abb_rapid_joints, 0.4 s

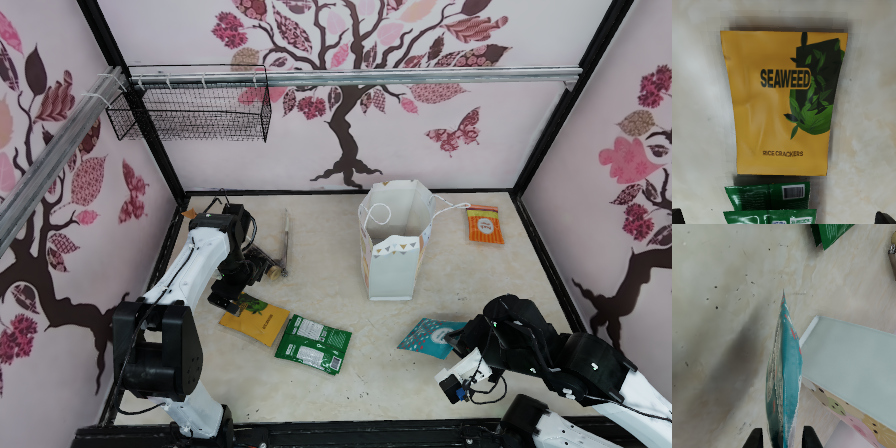R joints 45 38 47 -61 1 -90, 142 -172 196, 46 42 -78, 56 54 62, 21. L joints -6 95 79 -74 2 -71, 292 269 134, -1 -3 -100, 91 -42 0, 93. Camera -129 63 884, 64 -1 -76, -2 -100 0
T_ROB_R: MoveAbsJ [44.7,38.0,47.4,-61.0,1.0,-90.2], vmax, fine, tool0;
T_ROB_R: g_MoveTo 20.6;
T_ROB_L: MoveAbsJ [-6.4,95.4,78.9,-74.0,2.2,-70.6], vmax, fine, tool0;
T_ROB_L: g_MoveTo 93.4;

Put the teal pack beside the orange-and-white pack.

T_ROB_R: MoveAbsJ [26.7,36.0,49.6,-68.2,-0.2,-91.0], vmax, fine, tool0;
T_ROB_R: g_MoveTo 17.2;
T_ROB_L: MoveAbsJ [-6.2,96.2,78.5,-72.3,0.6,-70.4], vmax, fine, tool0;
T_ROB_L: g_MoveTo 93.8;
